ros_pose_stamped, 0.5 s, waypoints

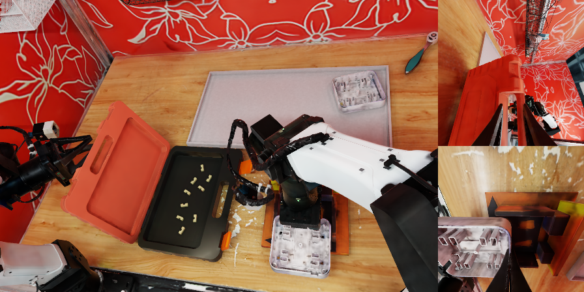R 178 -133 67, -2 3 -100, 100 0 -2, 2. L 250 309 195, 70 -70 -13, -1 -19 98, 32. Camera -92 -191 705, 53 32 -79, 19 -95 -26
right_pose: {position: {x: 0.1783, y: -0.1326, z: 0.0665}, orientation: {x: -0.707, y: -0.707, z: -0.005, w: 0.017}}
right_gripper: {position: 0.0020}
left_pose: {position: {x: 0.2503, y: 0.3095, z: 0.1947}, orientation: {x: 0.714, y: 0.234, z: 0.294, w: 0.590}}
left_gripper: {position: 0.0318}

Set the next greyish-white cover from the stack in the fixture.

right_pose: {position: {x: 0.1826, y: -0.1396, z: 0.0616}, orientation: {x: -0.704, y: -0.710, z: 0.000, w: -0.006}}
right_gripper: {position: 0.0000}
left_pose: {position: {x: 0.2502, y: 0.3096, z: 0.1953}, orientation: {x: 0.716, y: 0.233, z: 0.295, w: 0.588}}
left_gripper: {position: 0.0323}
